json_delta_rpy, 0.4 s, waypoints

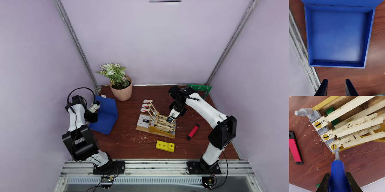R 301 -143 173, 7 0 -100, 64 77 5, 23. L 276 437 142, 19 -6 -98, -30 -96 0, 24. Camera -123 67 884, 64 1 -77, 0 -100 -1

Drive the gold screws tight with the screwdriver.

{"right": {"position": {"x": -1.8, "y": -3.2, "z": -7.2}, "rotation": {"roll": -0.4, "pitch": 1.2, "yaw": 1.1}, "grip": 0.14}, "left": {"position": {"x": -0.1, "y": 0.1, "z": -0.1}, "rotation": {"roll": -0.2, "pitch": 0.7, "yaw": -0.1}}}
